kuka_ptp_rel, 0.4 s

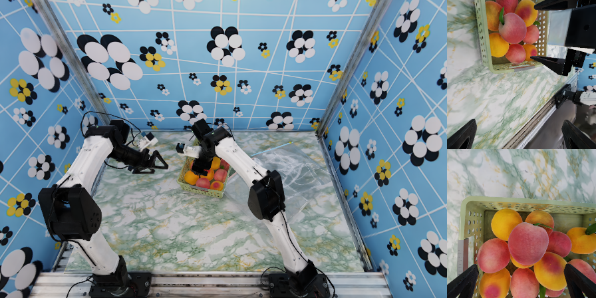R joints 37 138 138 -67 -8 -41, 424 55 145, 21 35 -91, 97 -20 15, 92. L joints 1 103 97 -80 43 11, 345 199 222, 5 -67 -74, -21 -73 65, 92. Camera -118 -50 904, 63 1 -77, 1 -100 0

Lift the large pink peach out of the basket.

R: PTP_REL {A1 -0.06, A2 -0.12, A3 -0.33, A4 0.23, A5 0.02, A6 -0.03}
